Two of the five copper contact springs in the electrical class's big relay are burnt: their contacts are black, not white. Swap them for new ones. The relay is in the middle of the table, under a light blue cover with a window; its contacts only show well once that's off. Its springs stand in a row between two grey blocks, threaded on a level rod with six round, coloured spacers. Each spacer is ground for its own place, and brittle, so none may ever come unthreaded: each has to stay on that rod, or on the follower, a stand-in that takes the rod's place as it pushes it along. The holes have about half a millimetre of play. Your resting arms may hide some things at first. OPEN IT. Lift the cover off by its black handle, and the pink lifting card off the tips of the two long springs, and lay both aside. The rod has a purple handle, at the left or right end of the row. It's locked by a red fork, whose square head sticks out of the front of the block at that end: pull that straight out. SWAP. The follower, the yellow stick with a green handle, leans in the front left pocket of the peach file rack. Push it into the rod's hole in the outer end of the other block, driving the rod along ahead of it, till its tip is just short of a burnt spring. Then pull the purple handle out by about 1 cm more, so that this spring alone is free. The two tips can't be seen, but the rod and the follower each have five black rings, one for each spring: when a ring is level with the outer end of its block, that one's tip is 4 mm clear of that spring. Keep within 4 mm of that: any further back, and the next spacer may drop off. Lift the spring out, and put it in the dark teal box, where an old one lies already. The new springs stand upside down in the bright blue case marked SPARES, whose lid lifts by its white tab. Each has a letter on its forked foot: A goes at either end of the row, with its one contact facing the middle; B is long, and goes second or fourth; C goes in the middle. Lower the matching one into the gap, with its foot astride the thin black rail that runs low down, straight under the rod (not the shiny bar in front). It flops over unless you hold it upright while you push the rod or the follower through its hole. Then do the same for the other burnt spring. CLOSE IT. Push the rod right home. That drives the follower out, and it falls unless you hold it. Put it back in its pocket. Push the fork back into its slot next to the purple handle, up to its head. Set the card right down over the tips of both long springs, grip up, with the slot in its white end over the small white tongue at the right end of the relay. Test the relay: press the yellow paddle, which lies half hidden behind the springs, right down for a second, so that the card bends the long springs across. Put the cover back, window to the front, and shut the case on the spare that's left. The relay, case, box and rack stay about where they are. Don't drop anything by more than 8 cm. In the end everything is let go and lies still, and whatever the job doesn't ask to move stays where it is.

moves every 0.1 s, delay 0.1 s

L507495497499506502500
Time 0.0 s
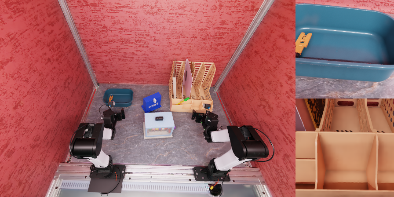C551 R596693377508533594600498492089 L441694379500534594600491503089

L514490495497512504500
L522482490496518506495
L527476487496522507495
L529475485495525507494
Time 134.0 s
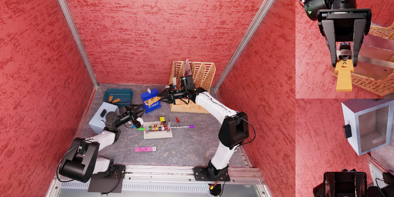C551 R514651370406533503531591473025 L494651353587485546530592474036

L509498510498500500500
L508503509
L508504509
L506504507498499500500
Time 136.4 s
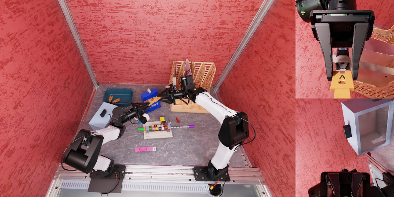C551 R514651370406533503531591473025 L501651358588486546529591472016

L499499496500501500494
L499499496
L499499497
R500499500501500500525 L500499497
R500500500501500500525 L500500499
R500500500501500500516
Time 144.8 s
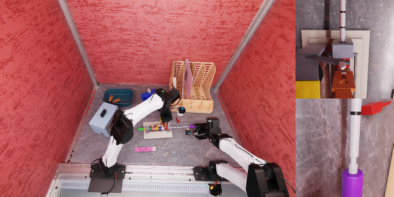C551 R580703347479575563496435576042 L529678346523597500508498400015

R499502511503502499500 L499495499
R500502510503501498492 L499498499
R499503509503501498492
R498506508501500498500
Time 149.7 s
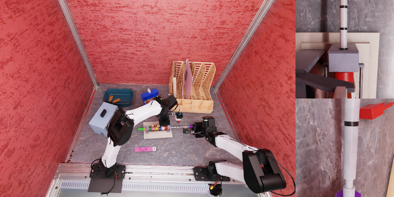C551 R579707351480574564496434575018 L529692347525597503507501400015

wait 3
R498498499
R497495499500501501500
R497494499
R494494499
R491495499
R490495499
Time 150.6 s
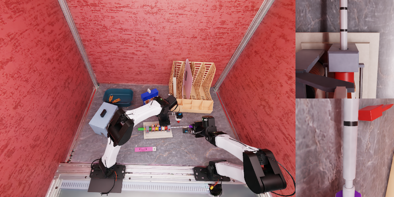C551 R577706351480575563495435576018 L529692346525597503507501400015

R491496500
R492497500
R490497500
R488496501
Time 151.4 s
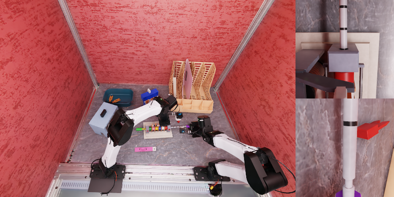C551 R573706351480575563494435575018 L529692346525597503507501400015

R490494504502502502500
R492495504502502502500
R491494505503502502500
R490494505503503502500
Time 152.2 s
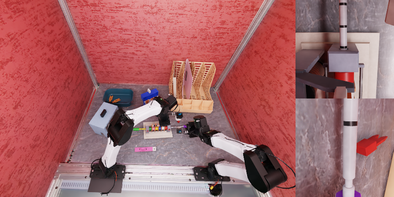C551 R568706351480575563493435576018 L529692346525597503507501400015

R488493505503503503500
R489493505503503503500
R489493505504503502500
R490495504503502502500
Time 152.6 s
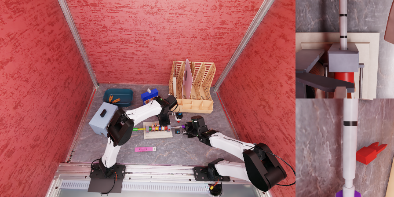C551 R565706351480575563494435576018 L529692346525597503507501400015

R492497503503502502500
R493499501502502501500
R494501499
R495501499501502501500
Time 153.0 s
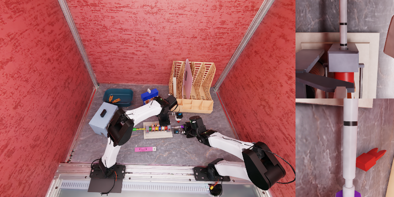C551 R563706350479575563494435576018 L529692346525597503507501400015

R497501499
R498501499
hold
hold
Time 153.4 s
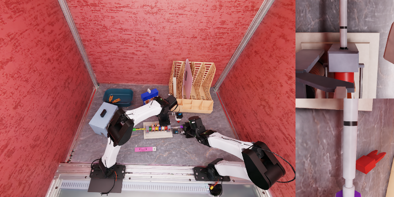C551 R562706350480575563494435575018 L529692346525597503507501400015

hold
hold
hold
hold
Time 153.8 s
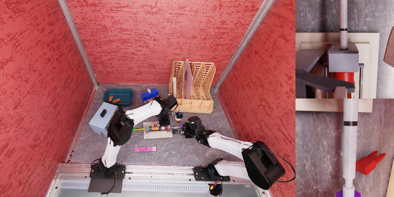C551 R562706350480575563495435575018 L529692346525597503507501400015

hold
hold
hold
hold
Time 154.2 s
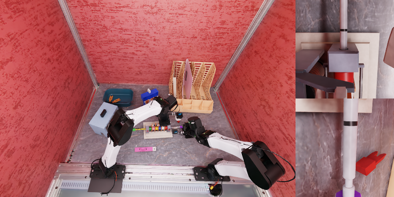C551 R562706350480574564495434575018 L529692346525597503507501400015

hold
hold
R501501500499500499509 L500500500499499500522
R501501499499499499509 L500500500499499500522
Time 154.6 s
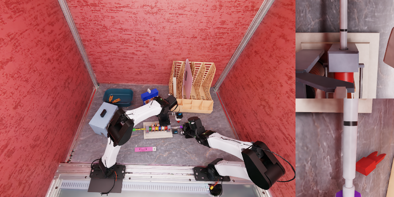C551 R561706350480574564495434575020 L529692346525597503507501400019

R501501498498499499517 L501500501500500500517
R502501497498499498512 L502498502
R502501497498499498507 L501484501500500500500
R502501497 L499471500499500501500
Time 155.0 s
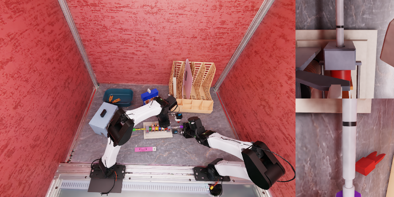C551 R561706350480574564495434575037 L528692346524597501507500400036

R505492489 L494458505502501499500
R509484480 L487454509504502497500
R509477479 L471470509504502498500
R508479481499500499500 L459478508505502498500
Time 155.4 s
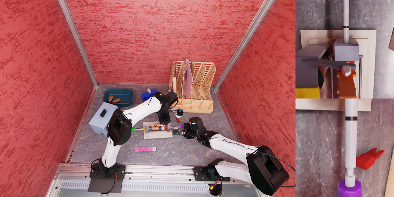C551 R562702348479574564495434575038 L527684348524597502507500400036

R507488483497500498500 L458482507507502497500
R505494489497500498500 L459485505508503496500
R504495495 L462486506509503496500
R502495499 L464487506509503496500
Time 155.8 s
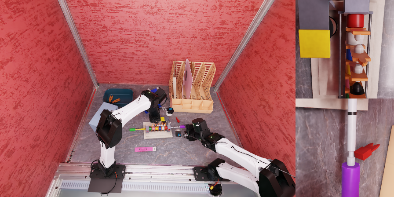C551 R563699343478574563495434575038 L511682349523597503508502400036

R501494501 L464488504510503496500
R501493502 L463490502510504496500
R501493502 L464492500510504496500
R501493502 L464494499510504497500
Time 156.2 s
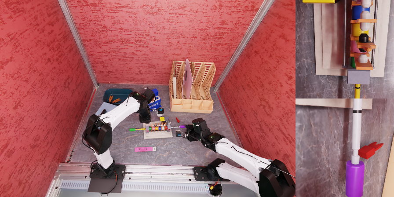C551 R564699342479575562494435576038 L497682348524597508509506401036

R501496501 L465496497511504497500
R501498501 L466498496511504498500
L467500494511504498505
L467502493511504498505
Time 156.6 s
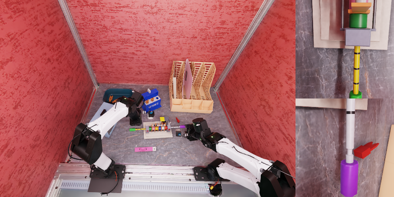C551 R564698343478575563495435576038 L484684346524596512508511401037

L468504492511504499500
L471505492510503499500
L476505493510503499500
L481505495510502500500
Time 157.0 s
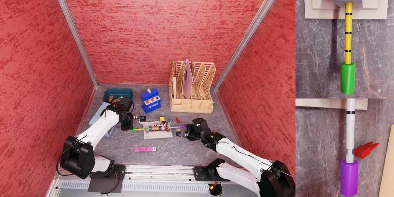C551 R564698343478575563495435576038 L472688341524595518508516402040

L485503497509502500500
L489500501508502500500
L493501505507502500500
L497503506506502500500
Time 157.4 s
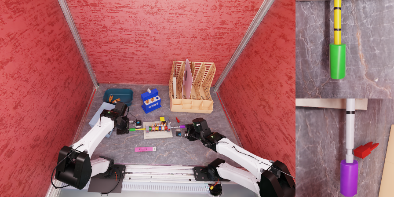C551 R564698343478575563495435576038 L466691338524595521508520402040

L499504506505501500500
L500503507505501500500
L499503508504500500500
L499504508504500500500
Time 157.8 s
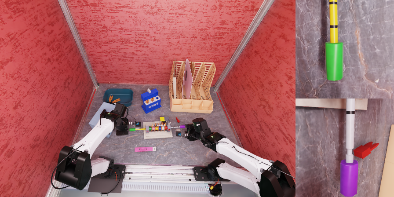C551 R564698343478575563495435576038 L466694337524595522507521402040

L499505507504500501500
L499503506503500501500
L499500506503500501500
L499498507503500501500
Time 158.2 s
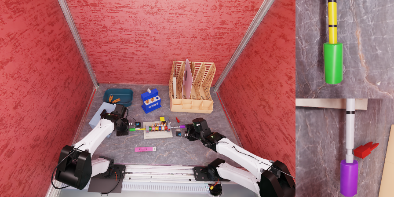C551 R564698343478575563495435576038 L465696338524595522507521402040

L499498506503500501500
L499498506503500501500
L499498505
L499498503
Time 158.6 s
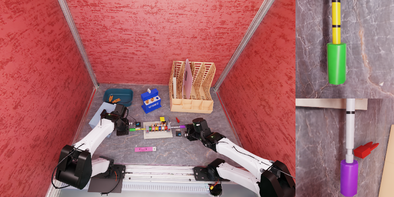C551 R564698343478575563495435576038 L465696339523594523508522403040

L500498502
hold
hold
hold
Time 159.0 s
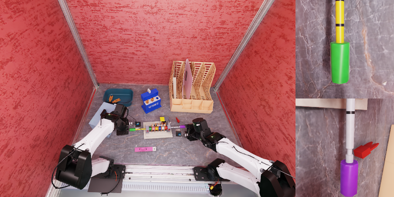C551 R564698343478575563495435576038 L465696339523594524507523403040

L508505505502500500500
L515509509
L514511509502499500500
L512514508
L509514506500496500500
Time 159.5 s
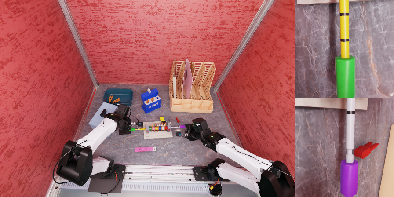C551 R564698343478575563494435576038 L469698341523594526505525403040

L509514506500497499500
L507512504
L504511502499498499494
L504510501499498499494
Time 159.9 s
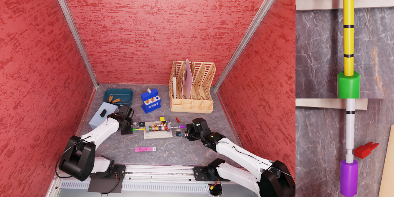C551 R564698343478575563495435576038 L471701343522594527506526404040

L503512500
L503513499
L503513499498499499500
L503510499
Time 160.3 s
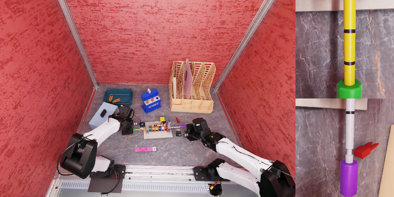C551 R564698343478575563495435575038 L471704344522594527507526404035

L502507498
L502504498
L502504497
L502504497
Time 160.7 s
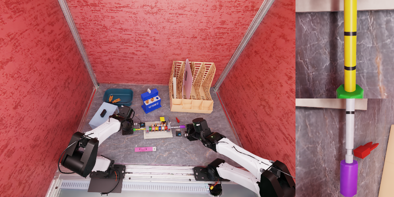C551 R564698343478575563495435575038 L472705344523594527507526404035

L502504496
L501504496
L501502497
L501501499
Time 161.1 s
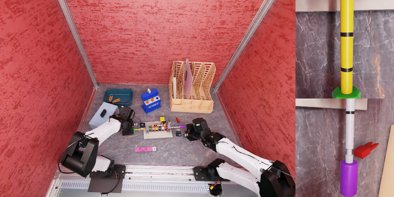C551 R564698343478575563495435575038 L472706343522594526507525403035

hold
L501500499499500500480
L501499500499500500480
L501499500500500500490
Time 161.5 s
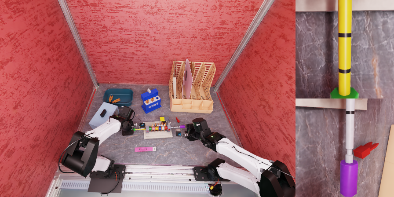C551 R564698343478575563495435575038 L472706343523594525508524403023

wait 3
L500499500500501500506
hold
L498498500
L495496499
L493495498
L494495497
L494495500
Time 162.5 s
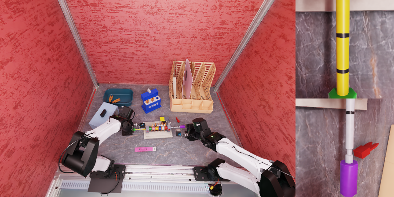C551 R564698343478575563495435575038 L472706343523594525508524403019

L494496501
L495496501
L496496501
L496496501
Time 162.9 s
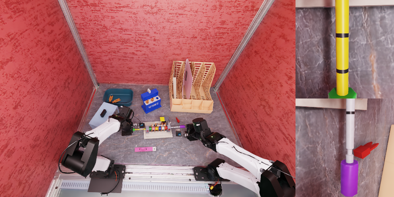C551 R564698343478575563495435575038 L471706343523594524508523403019

L497496500
L497496501
L499496501
L500497501
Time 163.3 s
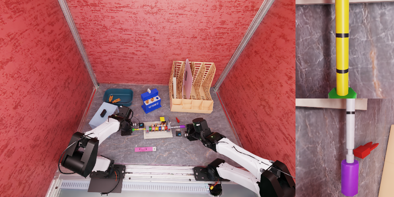C551 R564698343478575563495435575038 L470706343523594524507523403019

L501497501
L501497501
L501498501
L501498501
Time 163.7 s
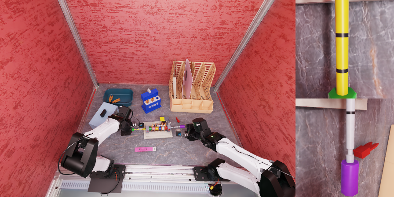C551 R564698343478575563495435575038 L470705343523594524507524403019

hold
hold
hold
L501500501500500500514
L500500500500500500508
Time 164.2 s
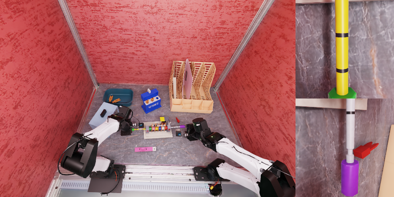C551 R564698343478575563495435575038 L470705343523594524507524403021

L499501501500499500515
L498503500500499501509
L497504500499499502506
L497504500
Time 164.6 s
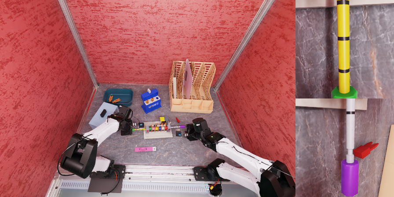C551 R564698343478575563495435575038 L470704343524594525506524403038

L495489498500498501500
L494475497
L501462496498498499500
L510457495496499498500
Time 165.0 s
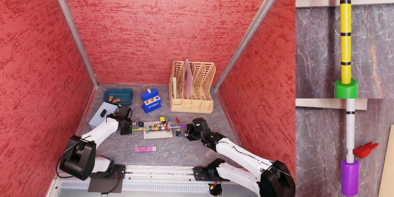C551 R564698343478575563495435575038 L470700343524594526507525403038

L521468496491499499500
L529479496487499499500
L532490498484498500500
L533494499484497501500
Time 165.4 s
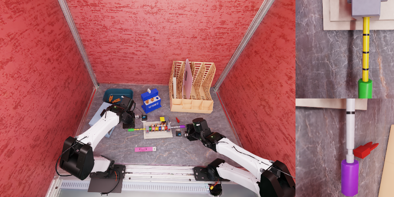C551 R564698343478575563495435575038 L477685346527593524506523403038

L534493499486496501500
L536490499487496501500
L537491498488496501505
L538493496487496502505
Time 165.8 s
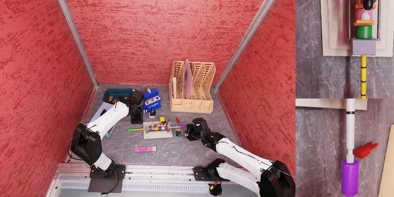C551 R564698343478575563495435575038 L490680348528595515505514401039

L538496493487496502500
L536499493488496502500
L531502492490496503500
L526504493491497503500
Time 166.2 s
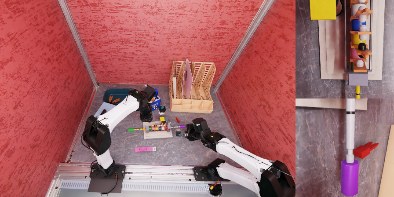C551 R564698343478575563495435575038 L504675348529596507506506400043

L521505494493497503500
L517506495494497503500
L514506495494497503500
L510507496495498503500
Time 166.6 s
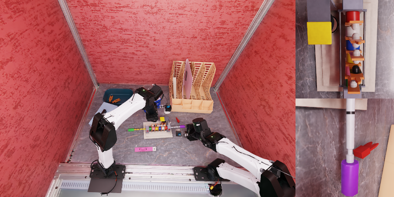C551 R564698343478575563495435575038 L510673348529596505506503400043

L506512496495498503500
L503516496496498504500
L502519496496498504500
L502522495496499504500
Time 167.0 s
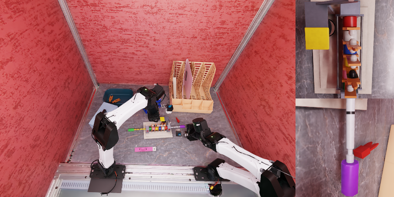C551 R564698343478575563495435575038 L512673347528596503507501400043

L501525496496499505500
L501523497496499504500
L502519498497499504500
L502517498498499504500
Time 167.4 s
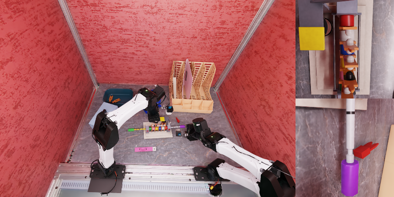C551 R564698343478575563495435575038 L512675346527596502507500400043

L501517498497499504500
L501517498497499504500
L500517499497498504500
L500515498498499503500
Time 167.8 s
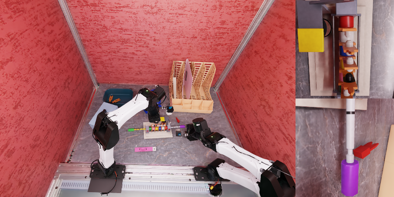C551 R564698343478575563495435575038 L513676346527596501507499400043

L499509499
L499503501
L500499502
hold
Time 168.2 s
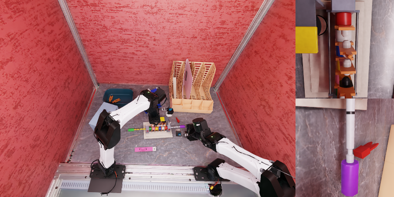C551 R564698343478575563495435575038 L513680346525597500508498400043

hold
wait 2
L501504500501500499500
L503509500502500497500
L502515499502500497500
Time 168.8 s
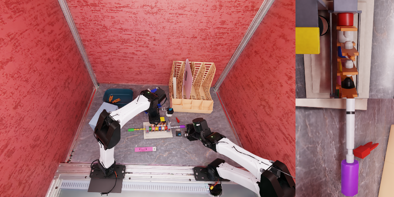C551 R564698343478575563495435575038 L513681346524597500508498400043

L503513499503501497500
L505503500504501496500
L505498502504501496500
L503496502503500496500
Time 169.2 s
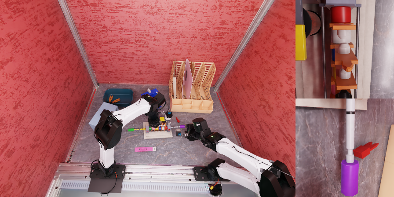C551 R564698343478575563495435575038 L512688345523597499508497400043

L501498500502500497500
L500499499
L500499499501500498500
L500499499
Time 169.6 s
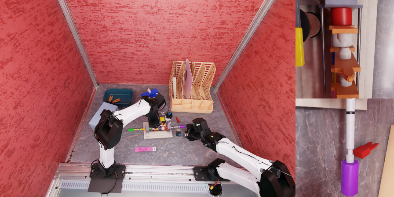C551 R564698343478575563495435575038 L512691345524597500507498400043

L501497500
L500497499
L501494500
L501494500
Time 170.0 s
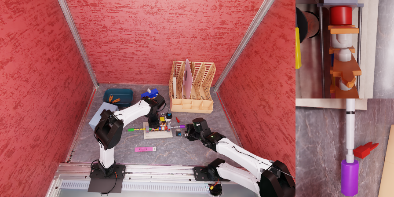C551 R564698343478575563495435575038 L512692345524597500507498400043

L500493500
L500493499
L500493499
L500494499
L500495499
